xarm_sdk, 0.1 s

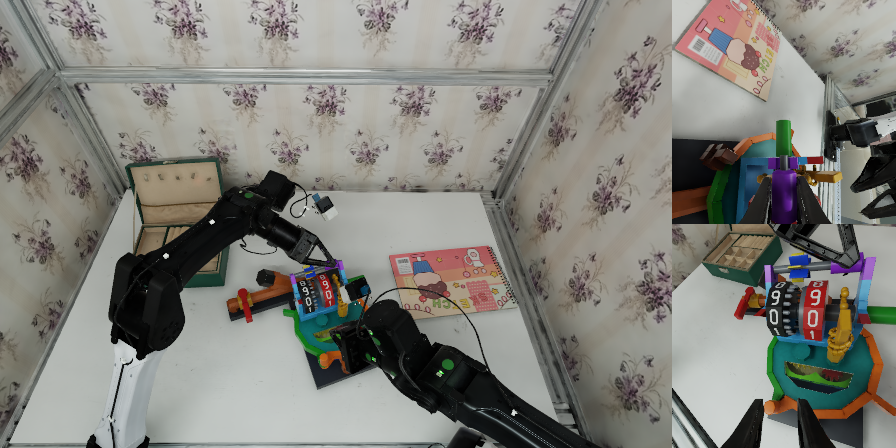R 211 -84 175, 57 56 -61, 52 -81 -26, 24. L 370 -60 176, -23 -83 -51, -69 -23 69, 16. Camera -113 -62 867, 65 -1 -76, 0 -100 2
right.set_servo_cartesian([211.3, -84.2, 175.5, -157.1, -48.9, 15.2])
right.set_gripper_position(226)
left.set_servo_cartesian([370.2, -59.7, 176.2, 126.2, -31.2, -36.4])
left.set_gripper_position(157)

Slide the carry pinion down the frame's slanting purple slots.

right.set_servo_cartesian([211.3, -84.2, 175.5, -157.1, -48.9, 15.0])
left.set_servo_cartesian([366.8, -61.1, 168.2, 125.8, -29.6, -36.3])
left.set_gripper_position(0)
